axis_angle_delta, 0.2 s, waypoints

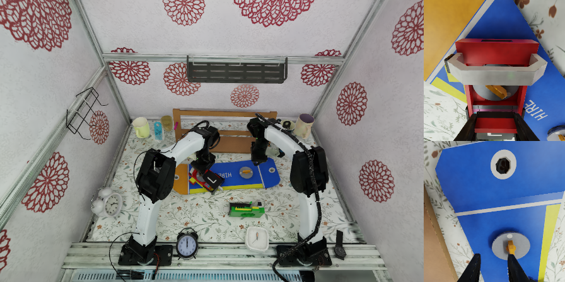R 394 -166 87, 0 -2 -100, -100 7 -1, 31. L 340 87 81, -5 -5 -100, 76 -65 0, 40. Camera -140 60 876, 64 -1 -77, 0 -100 1

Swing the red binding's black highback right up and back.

right position: -0.1 0.0 0.0; rotation: 0.64 0.18 0.75 0.5; gripper: 3.2
left position: -0.6 -0.4 2.4; rotation: 0.74 -0.67 0.07 14.1; gripper: 2.0
